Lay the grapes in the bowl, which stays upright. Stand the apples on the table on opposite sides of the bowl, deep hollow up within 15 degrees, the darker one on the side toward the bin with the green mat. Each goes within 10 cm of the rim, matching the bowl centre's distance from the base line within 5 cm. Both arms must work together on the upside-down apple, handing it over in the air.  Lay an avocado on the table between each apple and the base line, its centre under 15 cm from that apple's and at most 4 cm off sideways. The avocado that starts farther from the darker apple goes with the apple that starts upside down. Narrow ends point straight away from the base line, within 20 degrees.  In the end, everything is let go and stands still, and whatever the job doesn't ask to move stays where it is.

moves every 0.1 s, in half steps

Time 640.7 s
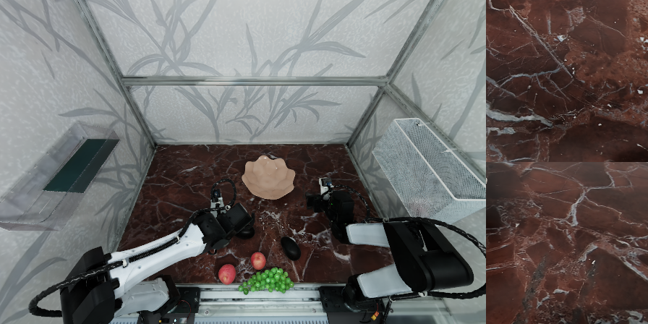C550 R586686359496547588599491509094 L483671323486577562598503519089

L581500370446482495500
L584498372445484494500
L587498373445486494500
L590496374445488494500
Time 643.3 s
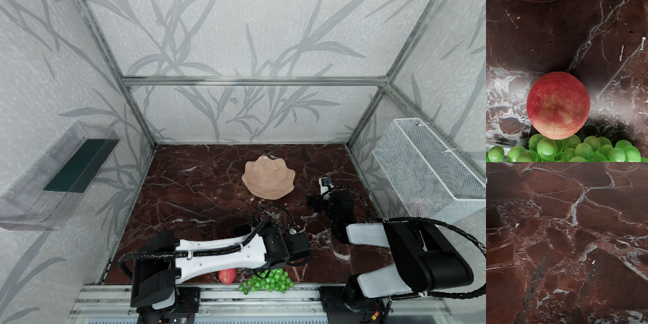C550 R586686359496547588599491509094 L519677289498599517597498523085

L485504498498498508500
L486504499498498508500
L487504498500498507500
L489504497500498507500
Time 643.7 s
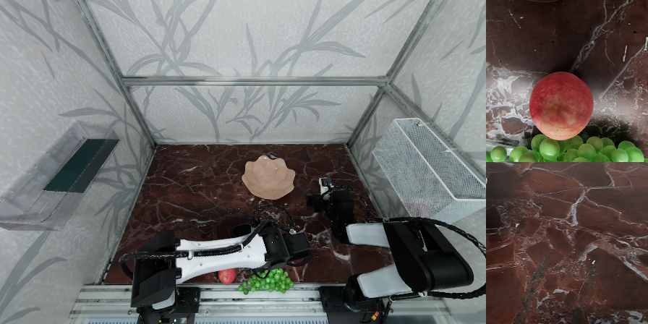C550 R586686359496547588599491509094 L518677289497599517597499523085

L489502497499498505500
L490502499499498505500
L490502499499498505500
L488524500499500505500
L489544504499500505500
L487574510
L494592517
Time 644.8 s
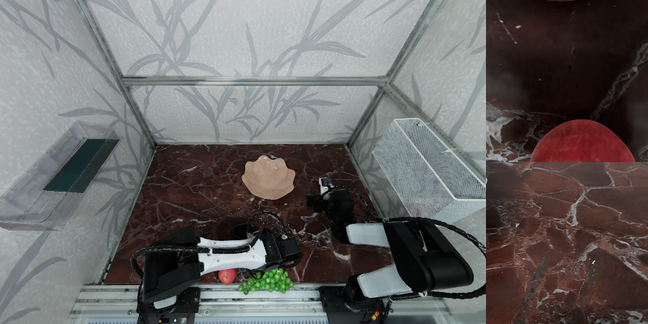C550 R586686359496547588599491509094 L515695291494599516597502524085

L506526510
L502514508
L502506508500502500460
L499504505501502502460
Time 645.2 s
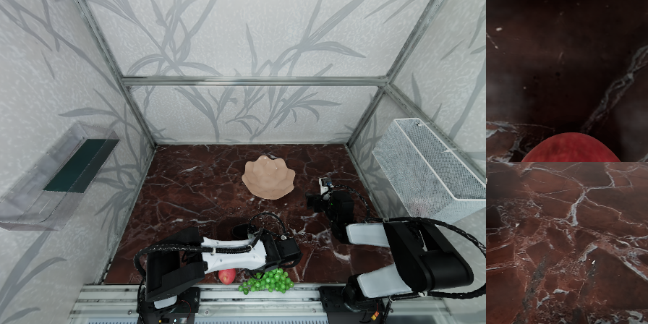C550 R586686359496547588599491509094 L516697291496599516597500524059

L496504505499502503473
L496504505500502504486
L493504504500502504487
L496502505500502504487
L496502505499502503487
L496502505
L496502505
L496502505
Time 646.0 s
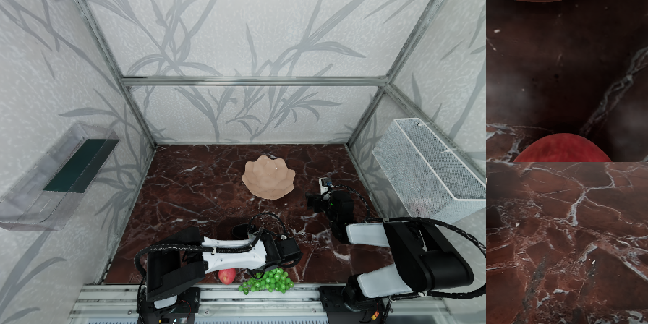C550 R586686359496547588599491509094 L516697291496599516597500524051

L495502503
L495474503
L497444502
L509406515496496486490
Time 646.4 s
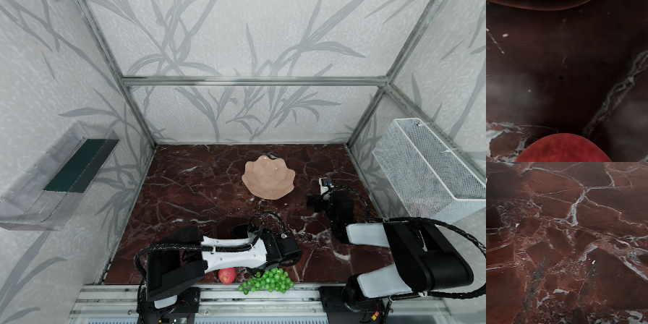C550 R586686359496547588599491509094 L516695292495599515597502524051

L524376532492490467490
L534376552488484444490
L543392560482482431490
R493474497501496502500 L550414563483484421490
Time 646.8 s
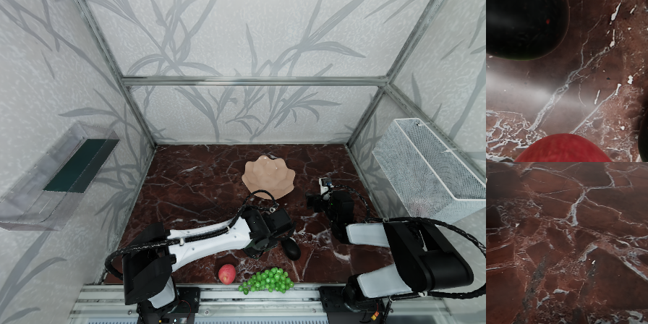C550 R586686359496548588599491509094 L519679302518598511591480536051

R488450496501492502500 L559428563483490414490
R450418483510470508500 L561426566491496407490
R416402476518450515500 L563414574499502401490
R387408463520432518494 L561398582510508396490
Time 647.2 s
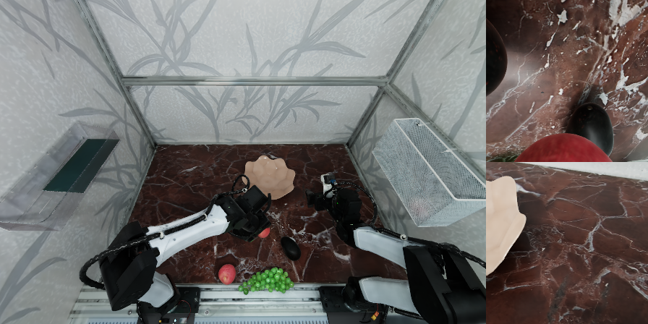C550 R581673357483540590598495520093 L522675314552585507573452549051

R367418454520420518494 L559386586518512394490
R358422446520414518494 L551376588528516395490
R356418442521412520500 L541368587537520394490
R356410439524412521500 L526360582548526397490
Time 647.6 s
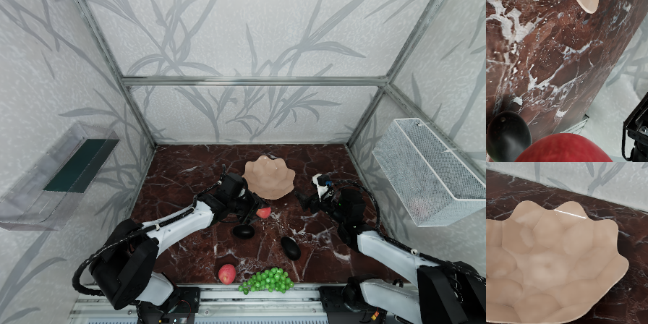C550 R562663350446529579583502555086 L524666330583554513544422545051

R357396441530412522500 L513360576555530402490
R363388442535414523495 L496362563566534411490
R368388444535416523495 L480360549574536421490
R393408450528430520500 L477370528573534435490
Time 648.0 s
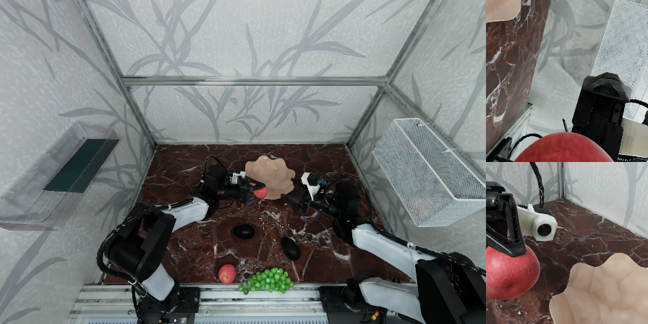C550 R541650343417513554554501584082 L522655344598516514512404525051

R417422454525442518500 L477384509567530448490
R451444469517462513500 L491408489551524465490
R474462480511478507500 L499424482539518476490
R486474488508488505500 L503438482528514485490
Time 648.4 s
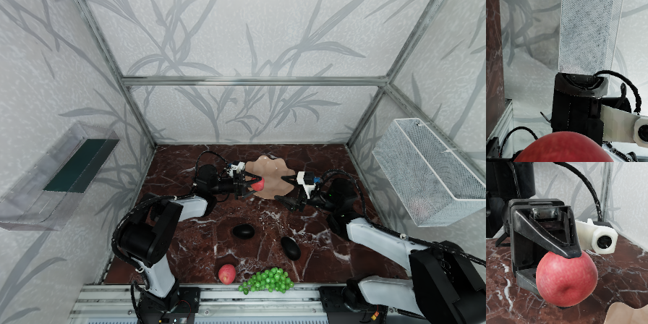C550 R534644339408505539539498592082 L520647346600499507498400508051

R490480492505492504500 L502450487522510489490
R492482495504494502500 L502458492518506491490
R492484495504494502500 L501462495516506492490
R493484497504494502500 L502464496516504492490
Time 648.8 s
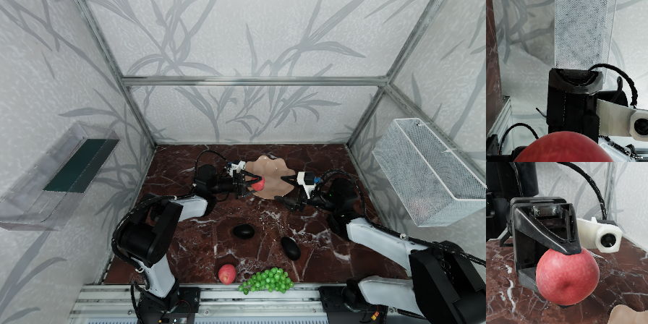C550 R534643339407504538538498593082 L520646345600498505497400505051

R493484497504496502500 L502464496515504493490
R495484499 L502466496515504493490
R493484500 L502466496515504493490
R493484500 L502466496515504493490
R495484499 L502466496515504493490
R495484499 L502466496515504493490
